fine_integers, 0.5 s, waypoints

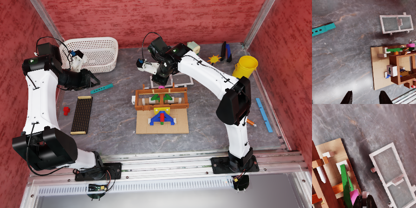R 371 22 170, 30 27 -91, 91 -38 18, 4. L 310 284 245, 37 -45 -81, -14 -89 44, 33. Camera -133 34 831, 49 0 -87, -5 -100 -2
37078,2170,16971,-24845,-17190,-6342,411,30959,28394,24454,26112,-621,5521,3261

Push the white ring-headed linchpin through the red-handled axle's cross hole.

37224,1934,16831,-24878,-17157,-6278,0,30975,28350,24416,26122,-623,5510,3300
